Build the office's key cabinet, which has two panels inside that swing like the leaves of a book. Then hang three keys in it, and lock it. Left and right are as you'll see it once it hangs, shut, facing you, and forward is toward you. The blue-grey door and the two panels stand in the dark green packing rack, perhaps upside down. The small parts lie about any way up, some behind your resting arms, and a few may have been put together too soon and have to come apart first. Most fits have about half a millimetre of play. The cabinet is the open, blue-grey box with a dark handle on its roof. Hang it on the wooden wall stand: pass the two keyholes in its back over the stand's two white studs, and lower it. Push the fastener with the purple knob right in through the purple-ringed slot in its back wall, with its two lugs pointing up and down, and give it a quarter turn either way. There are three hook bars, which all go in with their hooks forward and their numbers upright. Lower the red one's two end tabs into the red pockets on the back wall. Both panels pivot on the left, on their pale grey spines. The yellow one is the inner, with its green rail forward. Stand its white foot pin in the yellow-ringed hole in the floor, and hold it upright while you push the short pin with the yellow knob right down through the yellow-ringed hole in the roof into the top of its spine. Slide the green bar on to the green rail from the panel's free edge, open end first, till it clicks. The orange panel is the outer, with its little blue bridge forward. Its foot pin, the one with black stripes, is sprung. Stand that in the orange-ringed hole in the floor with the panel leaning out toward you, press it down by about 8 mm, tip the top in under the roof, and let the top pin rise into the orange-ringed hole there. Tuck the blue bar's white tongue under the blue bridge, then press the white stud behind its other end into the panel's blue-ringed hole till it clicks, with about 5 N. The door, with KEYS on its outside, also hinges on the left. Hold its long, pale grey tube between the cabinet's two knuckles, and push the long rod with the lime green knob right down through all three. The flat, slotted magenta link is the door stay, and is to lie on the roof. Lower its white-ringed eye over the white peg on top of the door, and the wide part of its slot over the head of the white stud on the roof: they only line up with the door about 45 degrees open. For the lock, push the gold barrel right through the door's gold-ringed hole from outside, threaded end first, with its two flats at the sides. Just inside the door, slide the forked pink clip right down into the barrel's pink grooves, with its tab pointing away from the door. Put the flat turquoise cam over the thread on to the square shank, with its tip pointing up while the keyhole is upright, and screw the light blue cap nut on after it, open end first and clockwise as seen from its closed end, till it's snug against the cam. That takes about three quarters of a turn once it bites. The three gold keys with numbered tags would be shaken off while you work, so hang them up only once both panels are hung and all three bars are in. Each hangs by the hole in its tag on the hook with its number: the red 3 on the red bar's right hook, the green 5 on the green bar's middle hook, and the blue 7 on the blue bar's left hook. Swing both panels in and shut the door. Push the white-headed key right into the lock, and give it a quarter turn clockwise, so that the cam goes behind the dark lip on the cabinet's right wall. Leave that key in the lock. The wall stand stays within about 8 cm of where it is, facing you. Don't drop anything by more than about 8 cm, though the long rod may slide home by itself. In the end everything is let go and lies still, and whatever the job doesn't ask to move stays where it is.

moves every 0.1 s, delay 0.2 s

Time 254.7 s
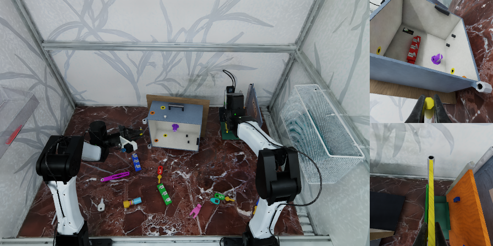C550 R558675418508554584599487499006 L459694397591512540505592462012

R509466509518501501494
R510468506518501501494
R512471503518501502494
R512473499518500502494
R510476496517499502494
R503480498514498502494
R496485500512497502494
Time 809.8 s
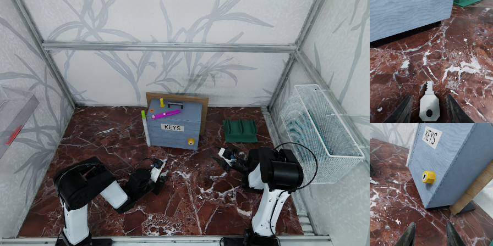C550 R539701376419512558549460578037 L484721361553549570580500440045

L501508501
L501507501
L500508501
L501505501
L501502502
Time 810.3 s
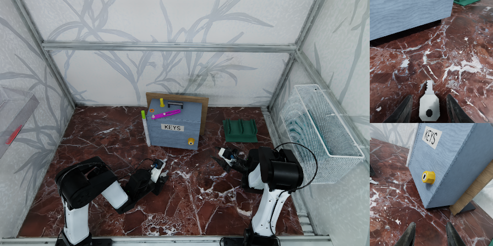C550 R539701376419512558549460578037 L483723360552550569580500440045

L502499502
L501499502
hold
L500500501500500500460
L500500500500500500460
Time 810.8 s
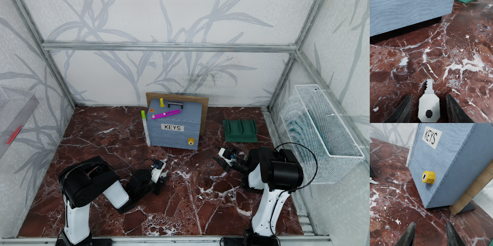C550 R539701376419512558549460578037 L484723361552550569580500440045

L500500500500500500476
L500500500500500500477
L500500500500500500477
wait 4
L497498499498500502490
L494495497496499504490
L500481500497497497490
L507468504498495489490
L513468507498493483490
